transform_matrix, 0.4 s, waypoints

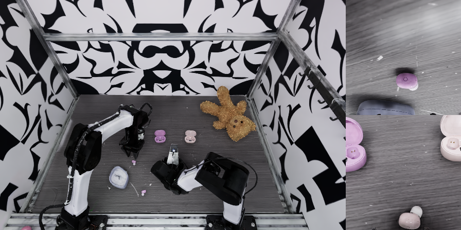R 293 -67 35, 87 -5 -49, -9 -100 -5, 37. L 289 130 57, -34 8 -94, -31 -95 3, 38. Camera -116 -61 891, 62 -1 -78, 0 -100 1
right matrix: 0.488 -0.087 0.869 0.293 -0.084 -0.995 -0.053 -0.067 0.869 -0.047 -0.493 0.035; gripper: 0.037
left matrix: 0.889 -0.309 -0.337 0.289 -0.299 -0.951 0.082 0.130 -0.346 0.028 -0.938 0.057; gripper: 0.038

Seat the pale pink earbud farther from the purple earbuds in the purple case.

right matrix: 0.487 -0.206 0.849 0.305 -0.113 -0.979 -0.172 -0.075 0.866 -0.012 -0.500 0.019; gripper: 0.036
left matrix: 0.892 -0.303 -0.336 0.288 -0.294 -0.953 0.076 0.131 -0.344 0.031 -0.939 0.058; gripper: 0.037
